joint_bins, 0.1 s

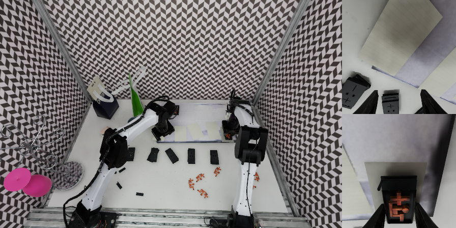R joints -5 138 120 -72 0 -5, 465 -345 32, -1 0 -100, -1 -100 0, 38. L joints -35 138 128 -72 -1 -71, 413 22 63, 10 -6 -99, 59 -80 11, 61. Camera -102 -61 881, 64 5 -77, 6 -100 -2

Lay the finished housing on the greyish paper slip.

128 128 128 128 128 128 96 123 126 123 127 128 123 166
